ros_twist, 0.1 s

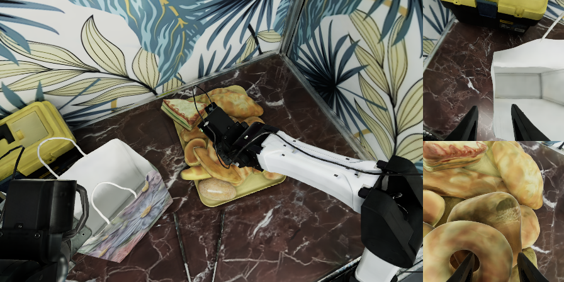R 445 -198 111, 51 -28 -82, 6 -93 35, 48. L 337 218 294, 48 26 -84, 46 -89 -1, 41. Camera 159 1 774, 41 -19 -89, -43 -90 -1

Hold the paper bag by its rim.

right_twist: {linear: {x: 0.001, y: 0.006, z: 0.002}, angular: {x: -0.01, y: -0.03, z: 0.00}}
right_gripper: {position: 0.042}
left_twist: {linear: {x: 0.000, y: 0.000, z: 0.000}, angular: {x: 0.00, y: 0.00, z: 0.00}}
left_gripper: {position: 0.040}
